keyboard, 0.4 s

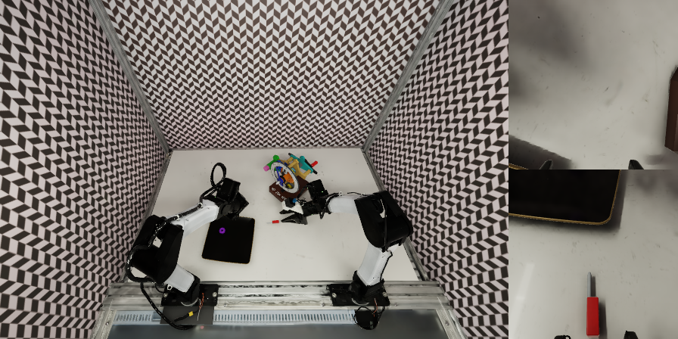R 113 831 405, -86 50 -6, -8 -1 100, 32. L -68 811 450, 33 83 45, 67 -54 51, 44. Camera 881, -1 78 63, 100 2 0

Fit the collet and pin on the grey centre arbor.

R> x1 L> a27 s27 k11 q10 j3
